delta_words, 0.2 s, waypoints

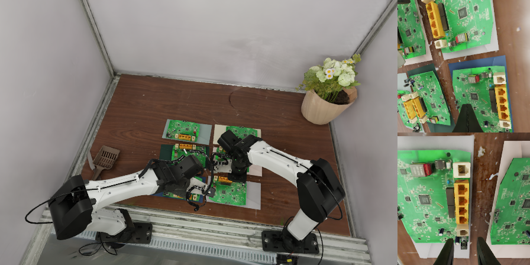R 160 903 364, 1 100 0, 15 0 99, 28. L -14 877 326, 32 91 28, -33 38 -87, 2. Camera 959, 1 84 54, 100 -2 0

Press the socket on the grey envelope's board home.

R right 2 down 1 near 4 tipnear 1 tipright 1 open 1 L right 29 up 3 near 6 tipaway 7 tipleft 4 open 1
